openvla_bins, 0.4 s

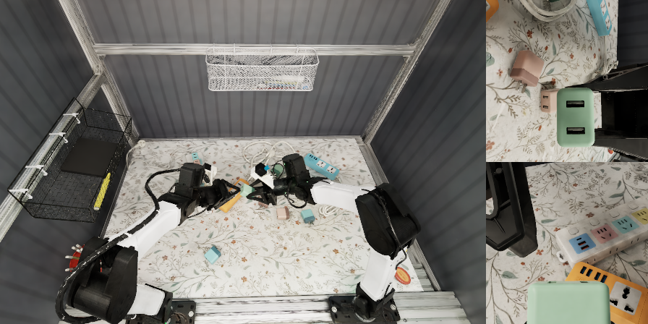R 28 107 859, -92 20 34, 11 -69 71, 39. L -34 106 819, 75 1 66, 55 -56 -62, 46. Camera 874, 0 -64 -77

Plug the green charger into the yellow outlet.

128 128 128 127 127 128 0 138 125 135 128 128 128 124
